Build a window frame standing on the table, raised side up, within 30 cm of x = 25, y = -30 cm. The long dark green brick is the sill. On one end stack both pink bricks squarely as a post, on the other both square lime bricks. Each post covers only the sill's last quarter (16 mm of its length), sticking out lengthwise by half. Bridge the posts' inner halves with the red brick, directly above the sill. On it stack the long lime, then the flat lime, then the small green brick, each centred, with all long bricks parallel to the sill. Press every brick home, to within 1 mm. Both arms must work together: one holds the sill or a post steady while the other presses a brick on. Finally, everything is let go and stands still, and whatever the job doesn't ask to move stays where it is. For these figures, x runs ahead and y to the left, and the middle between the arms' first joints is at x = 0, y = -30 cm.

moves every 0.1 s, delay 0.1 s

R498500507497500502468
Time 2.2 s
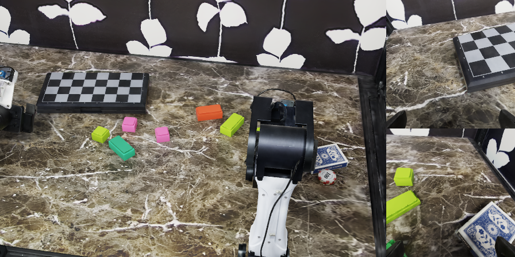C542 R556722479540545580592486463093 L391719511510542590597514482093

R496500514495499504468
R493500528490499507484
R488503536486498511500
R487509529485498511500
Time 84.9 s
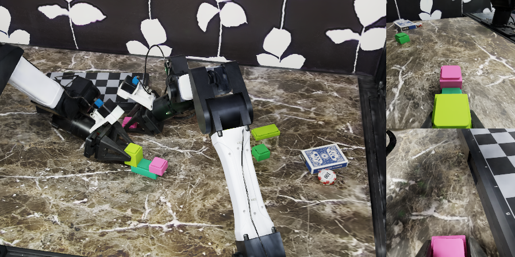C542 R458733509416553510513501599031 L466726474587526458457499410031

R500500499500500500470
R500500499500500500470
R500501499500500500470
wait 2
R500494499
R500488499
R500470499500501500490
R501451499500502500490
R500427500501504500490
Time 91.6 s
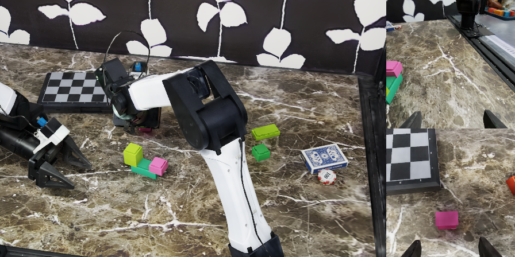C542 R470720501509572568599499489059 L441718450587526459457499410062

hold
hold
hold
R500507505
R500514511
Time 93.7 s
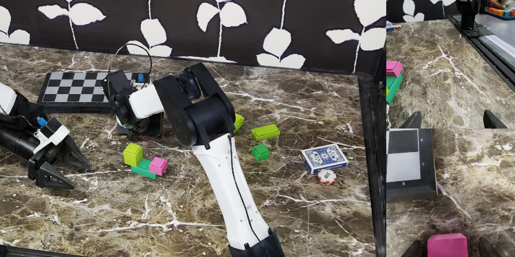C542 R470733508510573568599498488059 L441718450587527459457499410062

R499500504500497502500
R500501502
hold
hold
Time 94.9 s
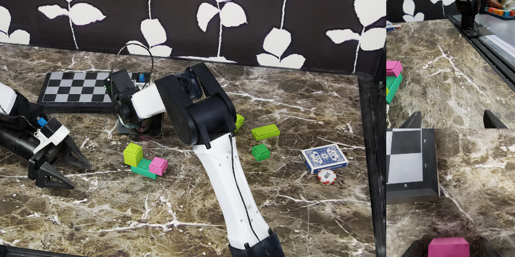C542 R470733509507573568600499491059 L441718450587527459457499410063

R500498501
R500498501500501500460
R500498501500501500460
R500498501500501500460
R500498501500501500470
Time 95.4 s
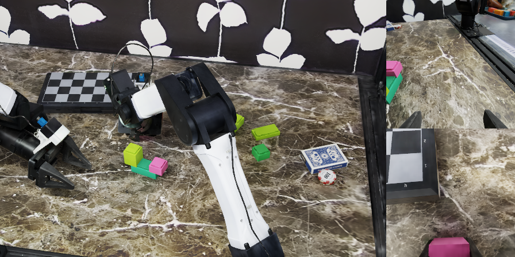C542 R470733509507573568600499491031 L441718450587527459457499410063

R500498501501501500470
R500498501501501500470
R500498501
R500498501
R500492501
R500486500500500500490
R505481495497497500490
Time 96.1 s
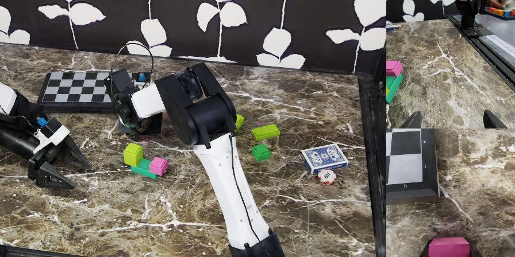C542 R470733509507574567600499490030 L441718450587527459457499410063

R510476490493494501490
R517477483488489501490
R521479477483484502490
R523487471480481501490
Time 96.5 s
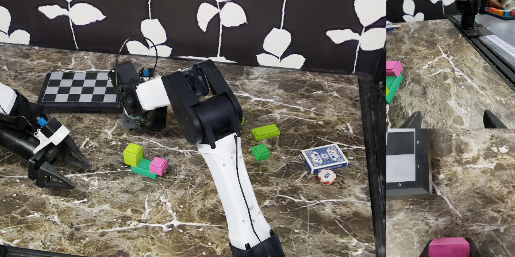C542 R475727507504579561600499495030 L441718450587527459457499410063

R523498463476478499490
R522504458474477498490
R521505456473476497490
R521501457474476497490
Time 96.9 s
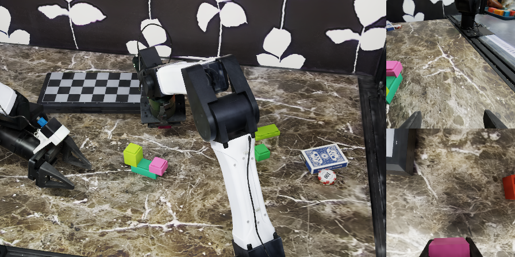C542 R485727499498591542599497511030 L441718450587527459457499410063

R520494460476476497490
R520490462477476497490
R520490461477476496490
R522493459477476495490
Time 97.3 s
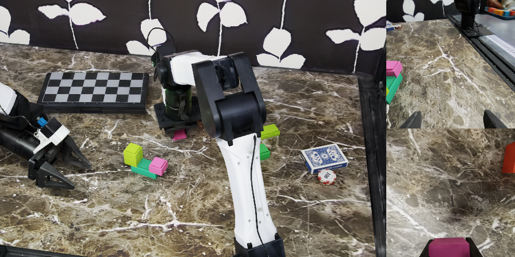C542 R493726492497598522595496530030 L441718450587527459457499410063

R524497457476476493490
R525500456475477492490
R526501456474478490490
R528503457474478489490
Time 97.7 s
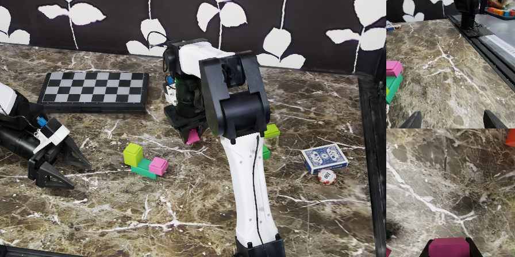C542 R500723484503600504588496548030 L441718450587527459457499410063

R529504457475479488490
R524503464480484490490
R522502468482485491490
R520503472484487491490
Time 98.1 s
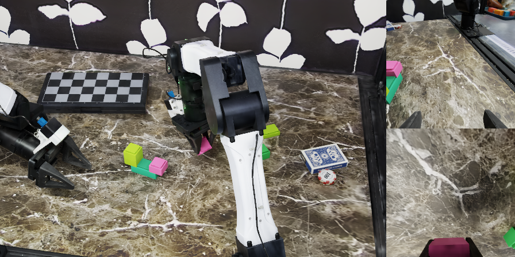C542 R506724476513599489579496562030 L441718450587527459457499410063

R519504473484488491490
R515504477486491493490
R511507479488493495490
R508509481490495497490
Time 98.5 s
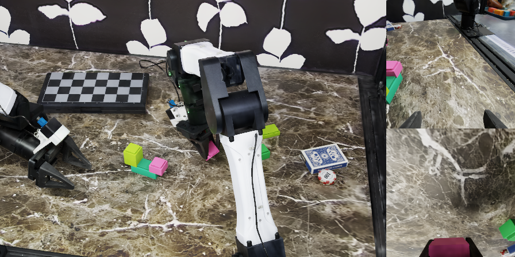C542 R510724473521596484573495568030 L441718450587527459457499410063

R507512482490495498490
R507514481490496498490
R506512484491497498490
R504513486492497499490
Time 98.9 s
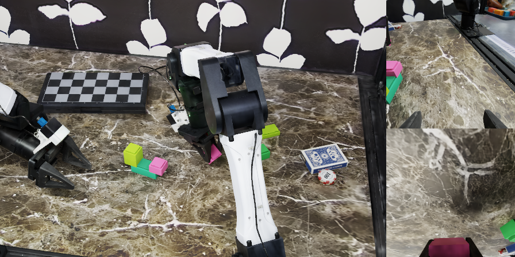C542 R511726471523596482571496570030 L441718450587527459457499410063

R503514487493498499490
R503513487493498500490
R503511487493498499490
R503508487494498500490
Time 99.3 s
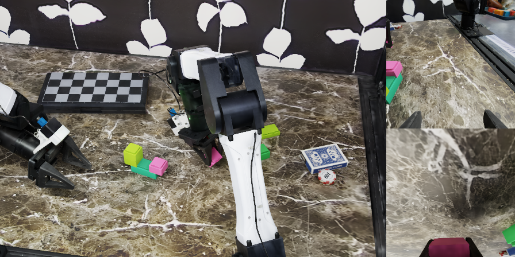C542 R511728472524595482571496570030 L441718450587527459457499410063

R503507487494498500490
R503506486493498500490
R502505487494498500490
R502504489494499500490
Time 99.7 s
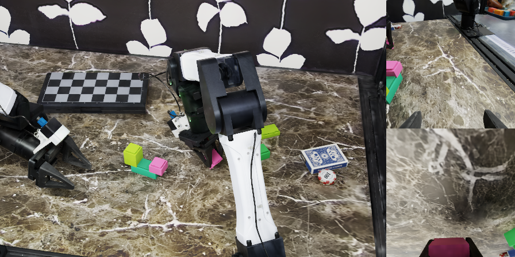C542 R512729471524595481570497571030 L441718450587527459457499410063

R501503490495499500490
R501501493496500500490
R500501494
R500500496
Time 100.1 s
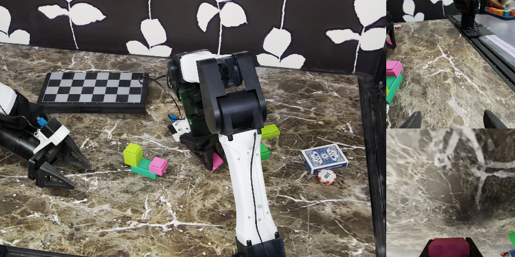C542 R512729469525594478569498572030 L441718450587527459457499410063

R500500498
hold
hold
hold
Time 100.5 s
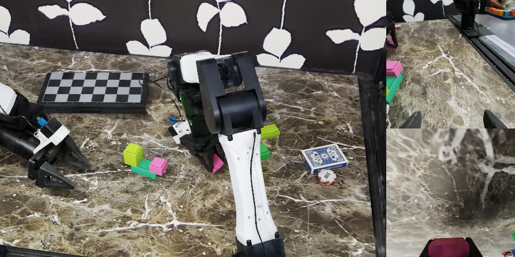C542 R512729468525594476570500572031 L441718450587527459457499410063

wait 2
R500503501 L504497508
R500506499499500499490 L507494516
R500508499498500499490 L513490527
R500509499 L515491531
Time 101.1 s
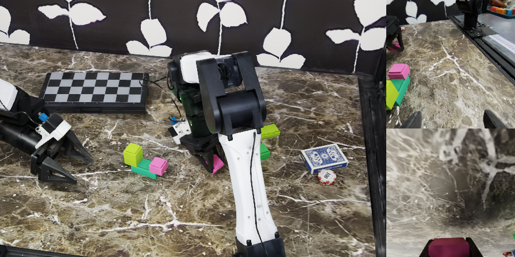C542 R512731468525593475570500572031 L443715456588527460458505409063

R500508499498500499490 L516493532494500502500
R500504500 L516493531493500502500
R500504500 L516492531493500502500
R500503501 L516492531492500502500
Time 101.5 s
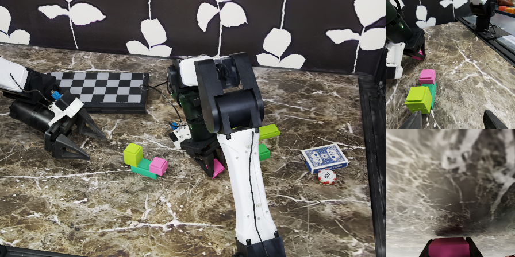C542 R513733467526593473570502572031 L449710469588527461458507410063

R499502501 L511497520492500502500
R499502501 L510509518491500502500
R500502501 L511518518491500502500
R499502501500500500514 L512533514492500502500
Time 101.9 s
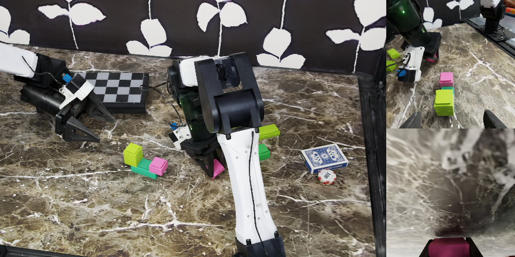C542 R513733467526593473570502572031 L453709478588527461458505410063

R499502501500500500514 L510543506494499501500
R500502501500500500512 L506539499495499501500
R500494501501500500513 L511533495496500500500
R500487501501500500512 L517528493
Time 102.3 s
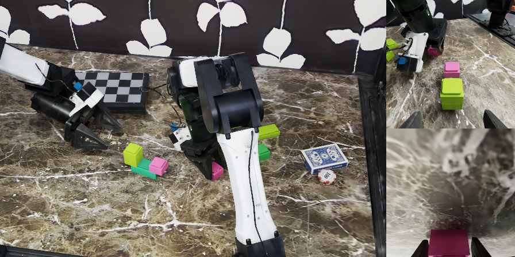C542 R513733467526592472570502572049 L456719480587527460458501409063

R501477499502500501507 L521524489
R502469499503500502500 L521521489
R503467498504500503500 L517515495
R503468499509500508500 L514511499
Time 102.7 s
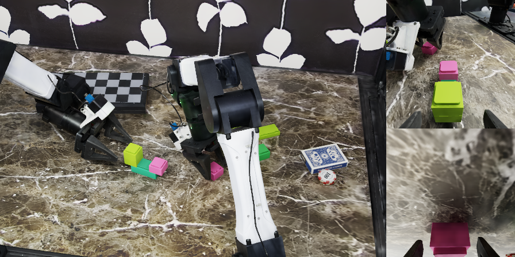C542 R513730466526592472570502571055 L462724475587527458456500410063

R502473500514500513500 L512509499
R502481499518499517513 L507509498
R499487503521499520513 L504507498
R496492508524498522507 L501506499
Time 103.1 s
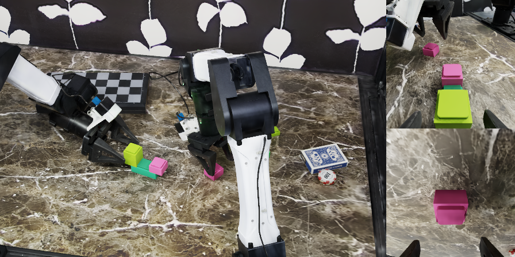C542 R516724462514597482571503570067 L465725476587526459457500409063

R493493512525498523500 L500507498
R492493515527498523500 L499507497
R491492517528498523500 L499507497
R492490517528497524500 L499507497
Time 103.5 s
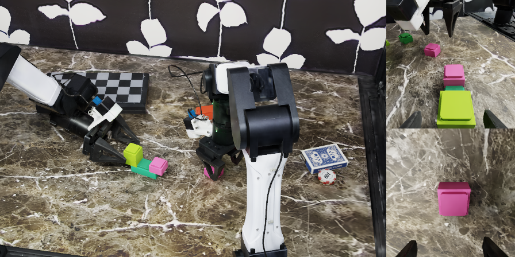C542 R517725460494600500572504570067 L465725476588526459458500409063

R491488519529497524500 L500505498
R491487519529497524500 L500505498
R490486518529497523500 L500504498
R491484518530496523500 L500503499
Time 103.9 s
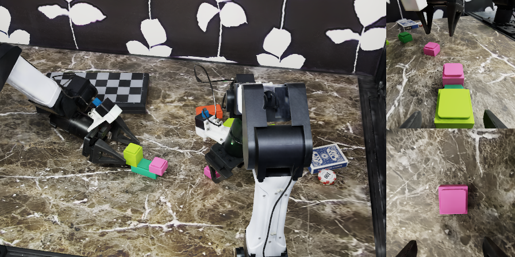C542 R518726460473594520572506569067 L465726475588526459458500409063

R491483518530496523500
R492481518531496523500
R492479518531496523500
R492478518528496519500
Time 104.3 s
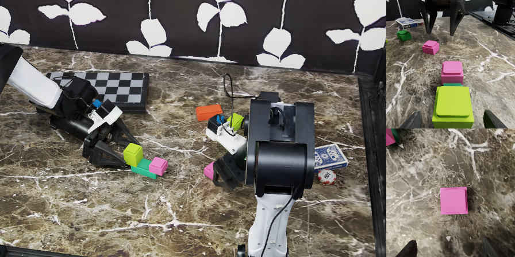C542 R518727459455581537572508569067 L465726475587526459458499409063

R492477518526496515500
R492477517521495509500
R493478515517496505500
R495480513513497503500
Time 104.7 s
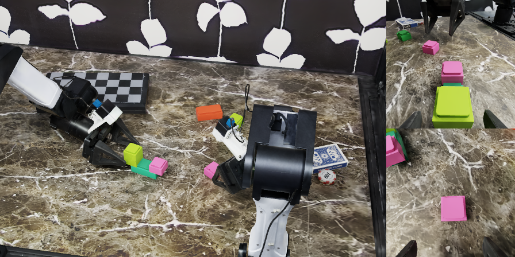C542 R517726461447570547571507570067 L465726475587526459458499409063

R496483510511497502500
R497486508509498502500
R497487507508498501500
R498489506507498501500
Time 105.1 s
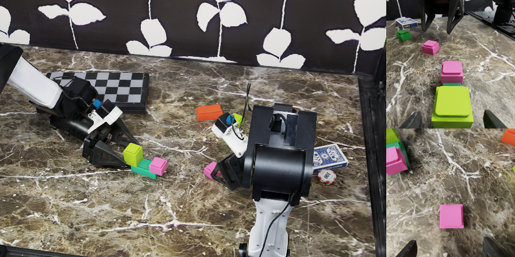C542 R516724463445567550570504571067 L465727475587526459458498409063

R499493504504499500500
R499497501
hold
hold
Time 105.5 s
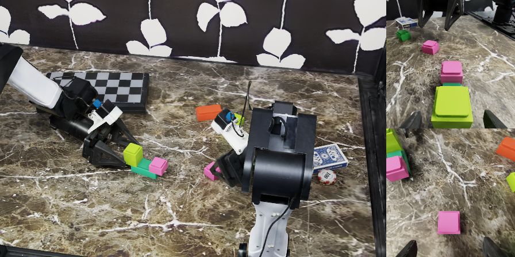C542 R516722464444565552569501572067 L465727475587526459458498409063

hold
hold
R494510504500502500500 L500499500501500500460
R490517508 L500500499500500500460
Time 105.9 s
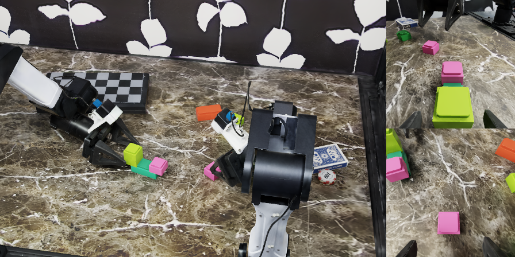C542 R516722464444564553569501572067 L465726475587526459458499409043

R488521511499504500500 L500500499500500500460
R491520514499505499500 L500500500501500500470
R496515516500506499500 L500500500501499500470
R499512515501505498500 L500500500500499500470
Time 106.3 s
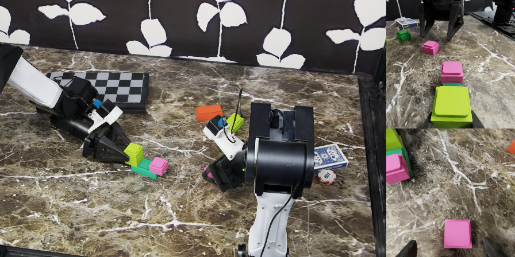C542 R511728465443564552569502572067 L465726475587526459458499409031

R500511513501505498500
R500511510500504498500
R499511508499504499500
R500512507499503499500 L499501499
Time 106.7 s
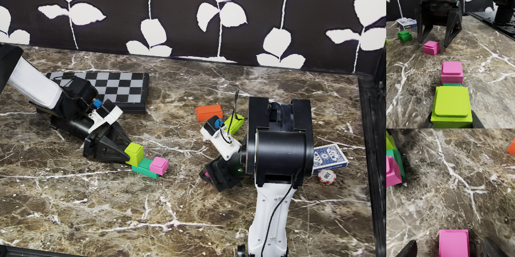C542 R510730468444564554570501571067 L465726475588526459458499409031

R500513506499503499500 L498502499
R501511505499503498500 L498502499
R501508504499503498500 L499502499
R502505503499503498500 L499502500
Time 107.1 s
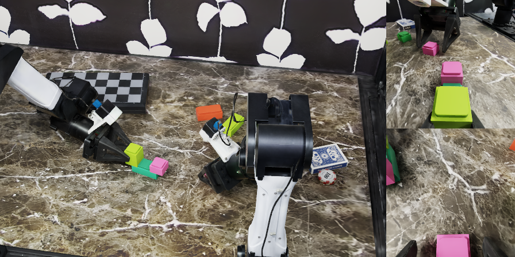C542 R509732469445563554570501571067 L465726475588525459458499409031

R502506502499503499500 L499502500
R502506502498502499500 L499502500
R502506502498502499500 L499502500
R502505502 L499502500
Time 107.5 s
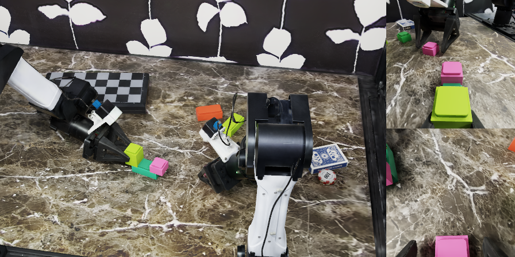C542 R509733469445564554571501570067 L465726475588525459458499409031

R502502502 L499502500
R501500502
R500499502
R500499502
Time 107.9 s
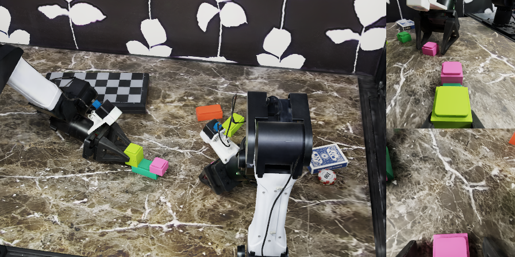C542 R510734469446565554572502569067 L465726475588525459458499409031

R500499502
R500499502
R500498502
R500498501
hold
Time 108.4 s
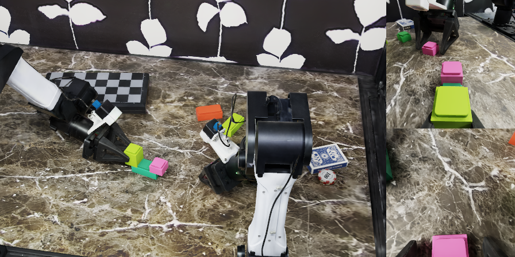C542 R510733469446565554572502569067 L465726475588525459458499409031

hold
hold
R500499500500500500460
R500499500500500500460
R500499500500500500460
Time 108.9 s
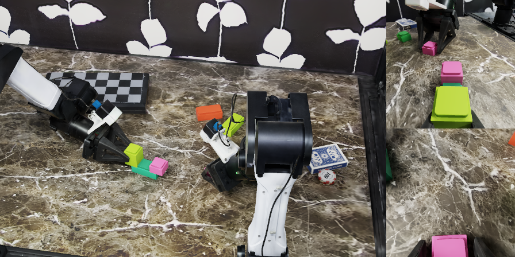C542 R510733469446565554572501569031 L465726475588525459458499409031

R500500500500500500469
R500500500500500500470
R500500500500500500470
R500500500500500500470
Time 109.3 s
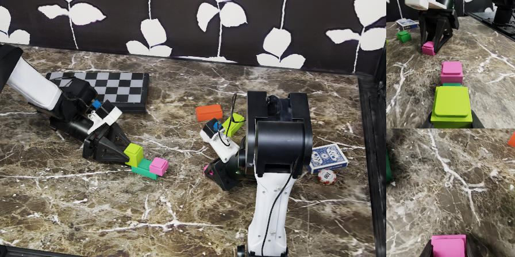C542 R510733469446565554572501569030 L465726475588525459458499409031

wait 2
R500494500
R500489500
R492476498500497500490
R483466496501494500490
R467459493501489500490
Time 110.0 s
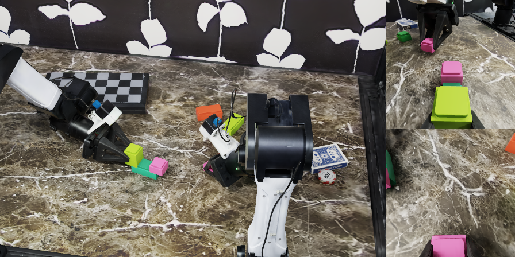C542 R508727470445564554570500571030 L465726475588525459458499409031

R457460488499486500490
R451464484497484499490
R452467483496484499490
R460483485495485499490
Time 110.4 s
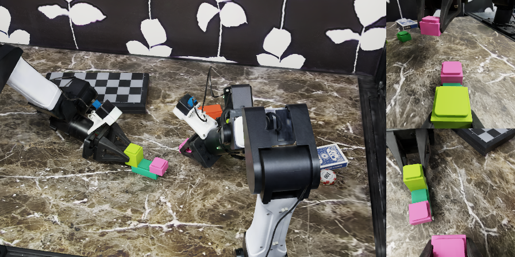C542 R491712469435561545555497583030 L465726475588525459458499409031

R468498488496486499490
R479515492496490498490
R485523496496493499490
R489520499498495500490
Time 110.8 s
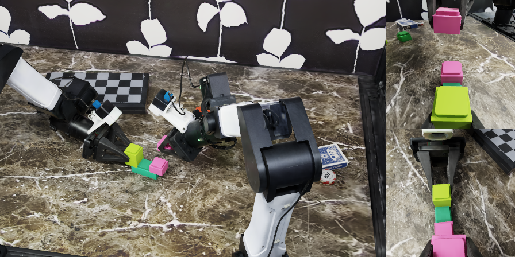C542 R483713466432564535546500589030 L465726475588525459458499409031

R490514503501496501490
R492508502502497501490
R493508501502497501490
R493508501
